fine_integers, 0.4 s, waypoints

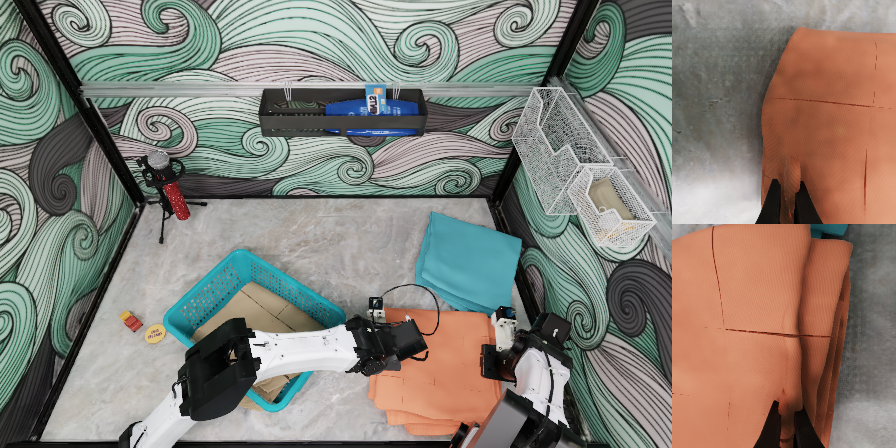R 198 -398 46, 40 7 -92, -11 -99 -12, 9. L 226 -156 38, 44 -16 -89, -8 -99 13, 9. Camera -125 -63 890, 65 0 -76, 0 -100 0
19802,-39845,4568,-29739,1979,-6074,903,22620,-15615,3813,29128,-749,6823,925

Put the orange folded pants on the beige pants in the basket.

19922,-36304,13808,-28784,2280,-5891,0,22250,-18354,13327,28392,-697,6382,0
